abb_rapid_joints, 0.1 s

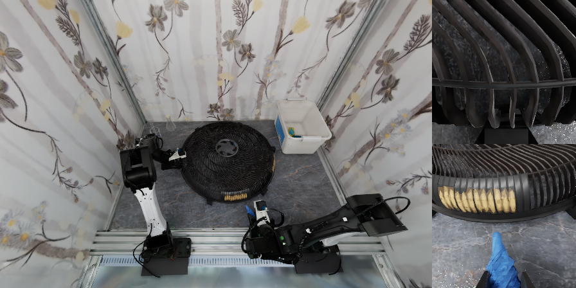R joints 97 80 31 -25 54 80, 105 -63 75, 78 26 -57, 22 -97 -14, 27. L joints 13 125 87 -53 33 93, 405 307 26, 9 -53 -85, -99 -15 -1, 27. Camera -127 88 870, 62 0 -78, -3 -100 -2
T_ROB_R: MoveAbsJ [97.1,79.6,30.8,-24.6,53.8,79.7], vmax, fine, tool0;
T_ROB_R: g_MoveTo 26.6;
T_ROB_L: MoveAbsJ [13.4,124.6,86.8,-53.4,33.3,93.2], vmax, fine, tool0;
T_ROB_L: g_MoveTo 26.9;

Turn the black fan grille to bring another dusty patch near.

T_ROB_R: g_MoveTo 0.0;
T_ROB_L: MoveAbsJ [12.6,128.3,91.2,-58.7,34.8,100.1], vmax, fine, tool0;
T_ROB_L: g_MoveTo 0.0;
